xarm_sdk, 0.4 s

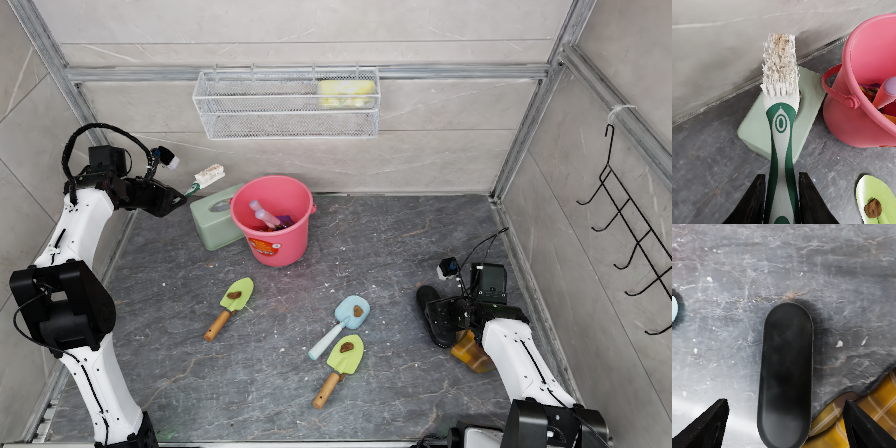R 294 -312 92, 54 15 -83, 25 -97 -1, 77. L 536 325 215, 60 -40 -69, -53 -85 4, 23. Camera -129 -64 888, 65 0 -76, -1 -100 -1
right.set_servo_cartesian([294.0, -312.4, 91.8, -179.6, -34.1, 14.4])
right.set_gripper_position(730)
left.set_servo_cartesian([536.3, 325.0, 214.5, 176.8, -46.3, -29.5])
left.set_gripper_position(215)

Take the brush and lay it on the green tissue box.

right.set_servo_cartesian([293.8, -312.3, 91.7, -179.6, -34.1, 14.4])
right.set_gripper_position(738)
left.set_servo_cartesian([573.2, 310.1, 180.7, 178.8, -51.7, -41.7])
left.set_gripper_position(0)
